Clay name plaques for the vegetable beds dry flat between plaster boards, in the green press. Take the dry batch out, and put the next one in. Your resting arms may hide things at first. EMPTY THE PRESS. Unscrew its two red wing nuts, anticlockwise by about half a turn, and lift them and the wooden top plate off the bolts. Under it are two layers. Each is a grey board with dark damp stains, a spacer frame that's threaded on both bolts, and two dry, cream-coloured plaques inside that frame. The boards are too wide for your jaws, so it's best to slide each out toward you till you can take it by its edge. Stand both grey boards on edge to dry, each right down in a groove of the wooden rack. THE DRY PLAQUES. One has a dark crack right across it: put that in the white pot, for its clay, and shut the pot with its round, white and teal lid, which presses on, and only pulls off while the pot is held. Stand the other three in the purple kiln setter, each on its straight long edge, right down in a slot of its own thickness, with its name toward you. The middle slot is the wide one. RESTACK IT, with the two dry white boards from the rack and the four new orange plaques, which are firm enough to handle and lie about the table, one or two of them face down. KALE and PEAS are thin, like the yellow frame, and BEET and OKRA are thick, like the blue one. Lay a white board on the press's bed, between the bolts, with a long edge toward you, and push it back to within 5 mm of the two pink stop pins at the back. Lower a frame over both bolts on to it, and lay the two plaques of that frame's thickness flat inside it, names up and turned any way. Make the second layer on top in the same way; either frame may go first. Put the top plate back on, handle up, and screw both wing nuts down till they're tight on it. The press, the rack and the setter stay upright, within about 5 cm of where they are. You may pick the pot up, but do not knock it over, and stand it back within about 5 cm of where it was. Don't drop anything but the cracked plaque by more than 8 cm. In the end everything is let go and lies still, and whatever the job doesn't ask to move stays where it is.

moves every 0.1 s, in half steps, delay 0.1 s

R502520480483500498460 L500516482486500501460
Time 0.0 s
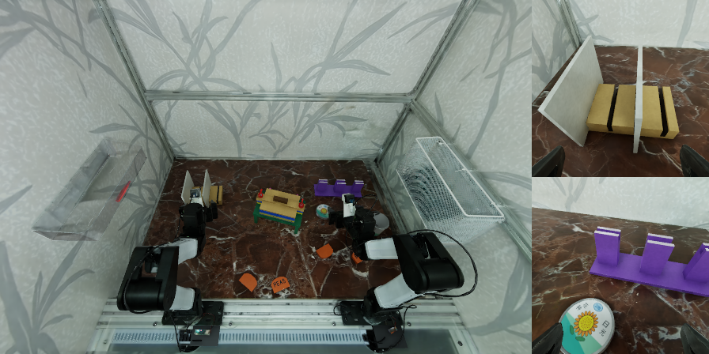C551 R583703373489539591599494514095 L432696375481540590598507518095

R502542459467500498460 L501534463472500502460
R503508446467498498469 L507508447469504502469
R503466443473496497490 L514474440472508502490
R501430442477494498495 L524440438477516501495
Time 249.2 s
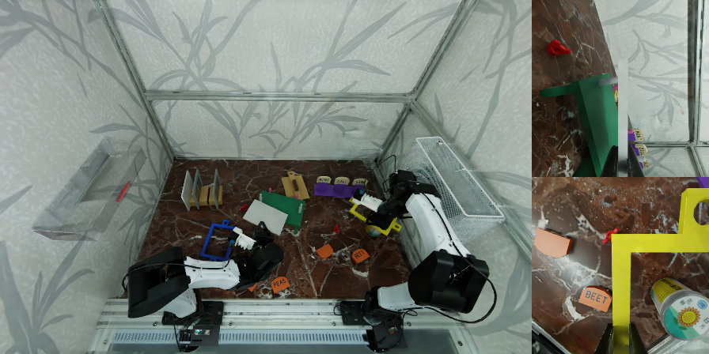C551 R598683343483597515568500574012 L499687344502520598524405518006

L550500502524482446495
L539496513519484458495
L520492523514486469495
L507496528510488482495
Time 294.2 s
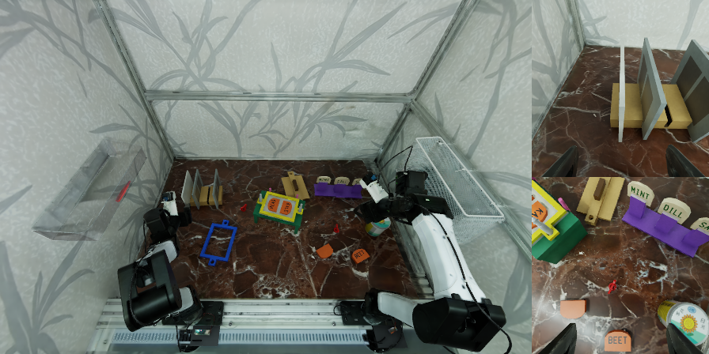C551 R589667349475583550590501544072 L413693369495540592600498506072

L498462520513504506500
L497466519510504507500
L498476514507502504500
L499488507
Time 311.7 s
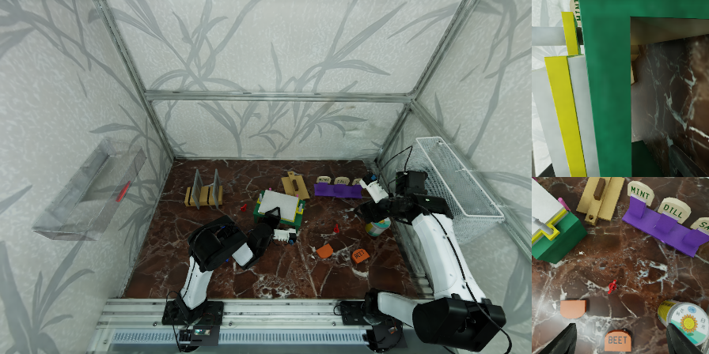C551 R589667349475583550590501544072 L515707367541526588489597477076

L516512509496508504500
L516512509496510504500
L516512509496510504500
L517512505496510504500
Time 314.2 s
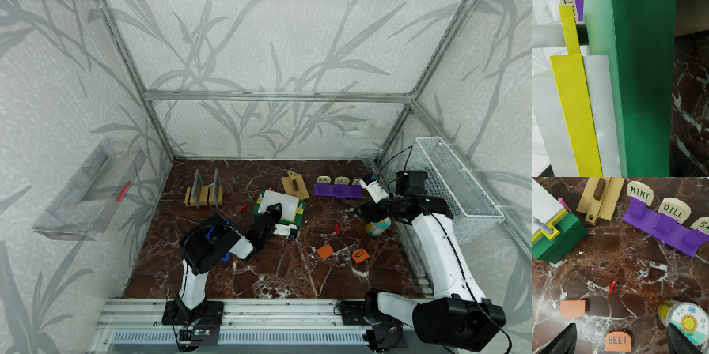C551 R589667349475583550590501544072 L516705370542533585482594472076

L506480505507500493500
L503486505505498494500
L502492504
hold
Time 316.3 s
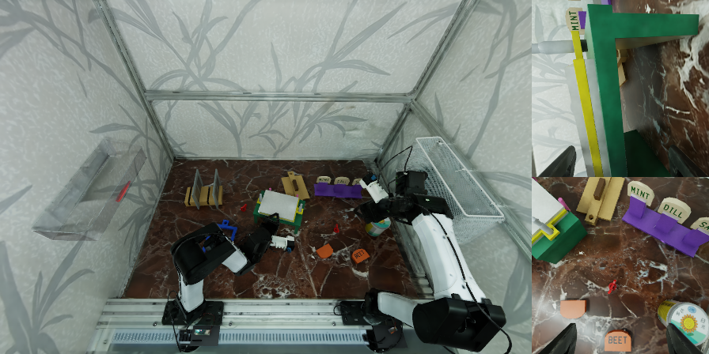C551 R589667349475583550590501544072 L512705356543533584483595472076

L441554425461478505500
L430548437449466497500
L420540442441456488500
L410534451434446478500
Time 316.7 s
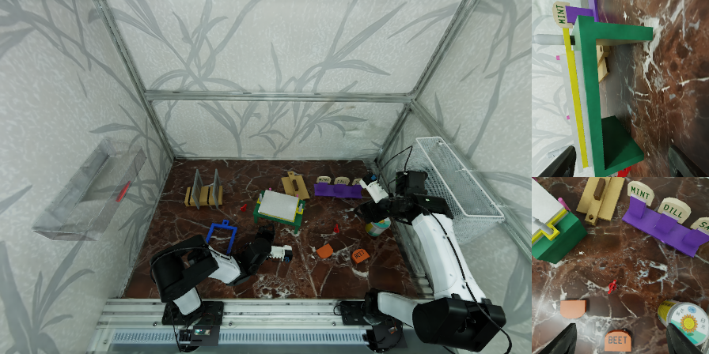C551 R589667349475583550590501544072 L507707345537544582489590457076

L404534457429438474500
L400532464423428469500
L396528469422422465500
L393528469419414462500
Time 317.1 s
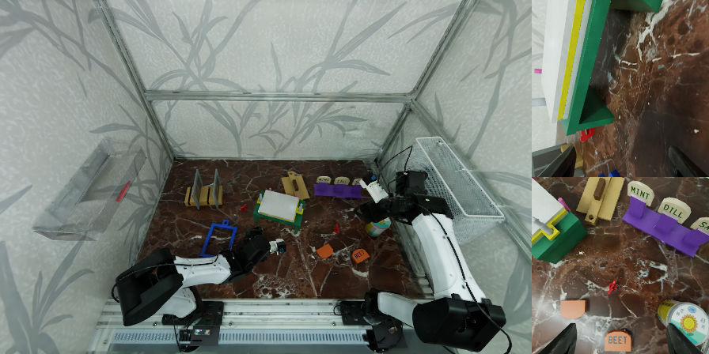C551 R589667349475583550590501544072 L496706341524562575520572434076

L398528465419410462500
L403528461419408462500
L408526458420408463500
L413522462427410464500
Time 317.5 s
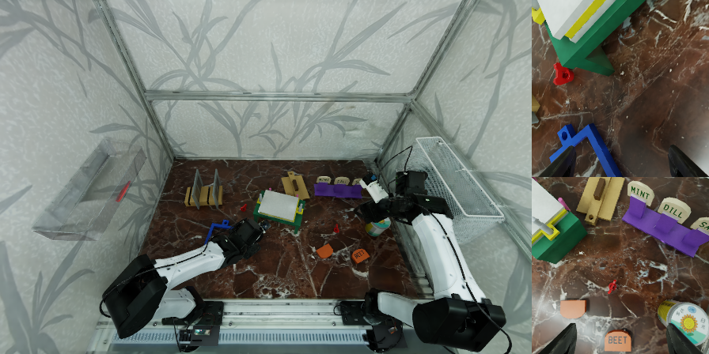C551 R589667349475583550590501544072 L482706342510581558565539434076

L420520466430414467500
L433522470439426472500
L445522472448438477500
L462518474461456484500
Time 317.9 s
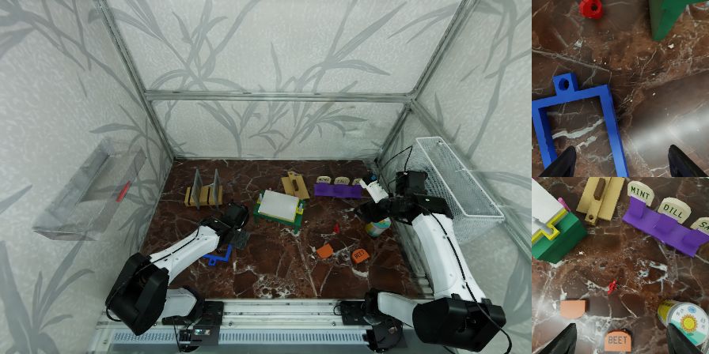C551 R589667349475583550590501544072 L470707342505593537593510464076

L473514479470468489500
L485510481477482493500
L492508482484492497500
L495506482489498498500
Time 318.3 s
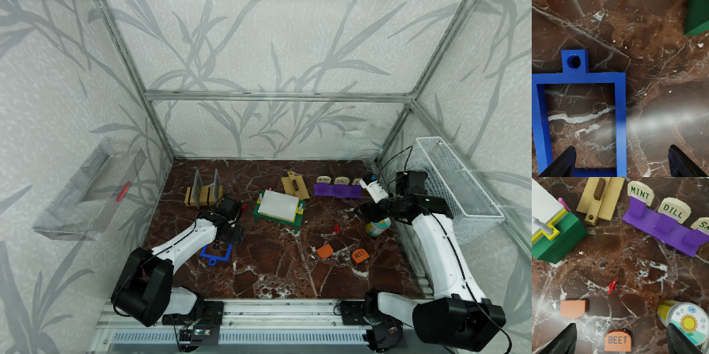C551 R589667349475583550590501544072 L466708342505596527598500479076

L493506483490500499500
L493506483492500500500
L492506485490500502500
L494504486493500502500
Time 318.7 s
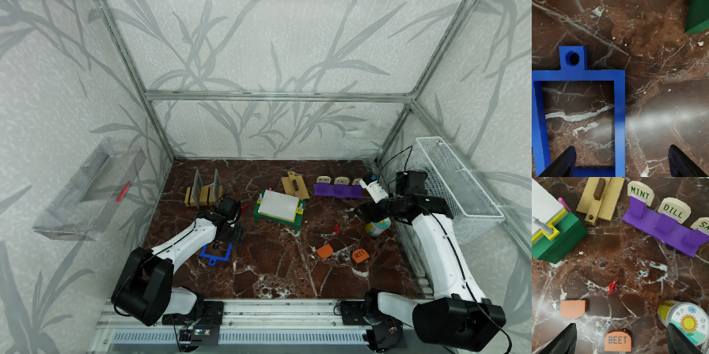C551 R589667349475583550590501544072 L466709341506597525598499480076

L495504490493500502500
L497502495
hold
hold
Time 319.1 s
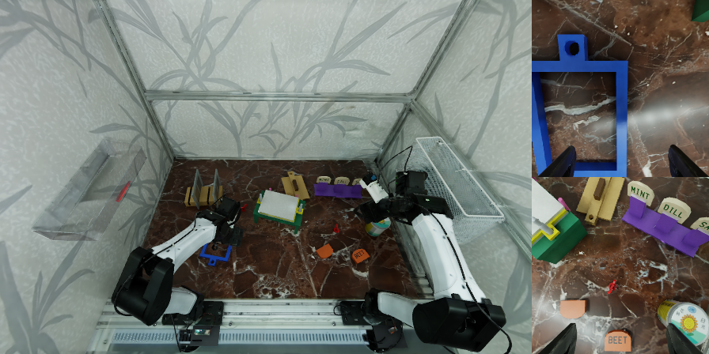C551 R589667349475583550590501544072 L465709339505597522598499481076

hold
hold
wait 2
L501512501501502499460
L501524499501502499460
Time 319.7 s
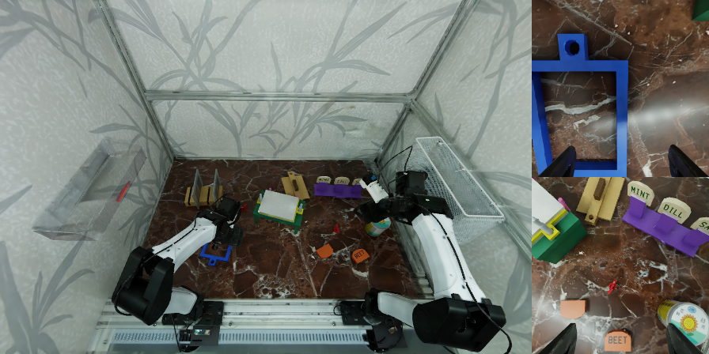C551 R589667349475583550590501544072 L465709339505597522598499481067

L501534499501502499469
L500544494500502500490
L498546496500502500494
L499542499
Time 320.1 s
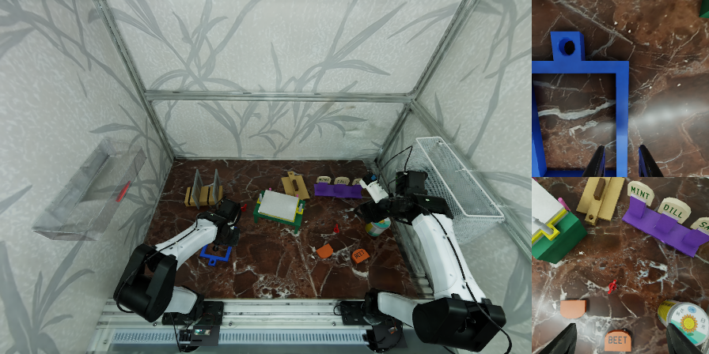C551 R589667349475583550590501544072 L465713340505597522598499481027

L500536500
L500530500
L501528499
L500528497
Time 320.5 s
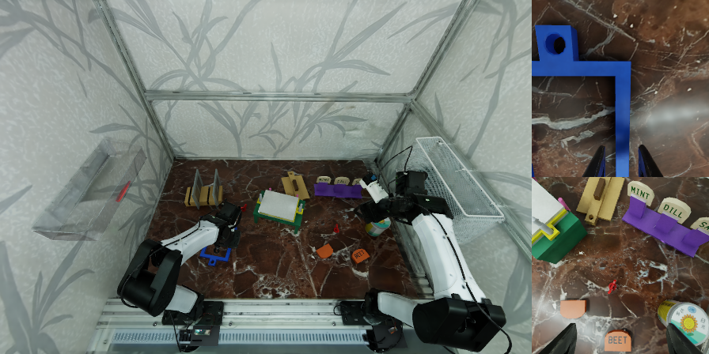C551 R589667349475583550590501544072 L465717340506597522598499481026

L498528496
L498528493
L498520493
L498516493
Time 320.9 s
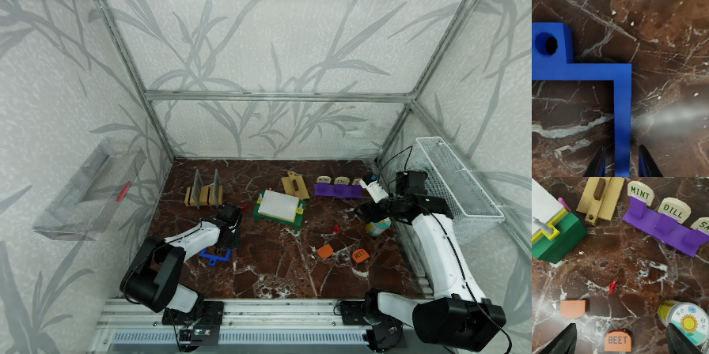C551 R589667349475583550590501544072 L465720340506597523598499481026

L498512493
L497512492
L495512490
L497512489
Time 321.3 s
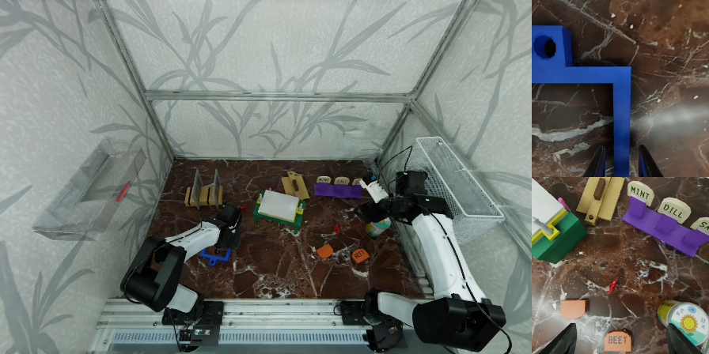C551 R589667349475583550590501544072 L466721341506597524598499481026

L497510492
L498506496
hold
hold
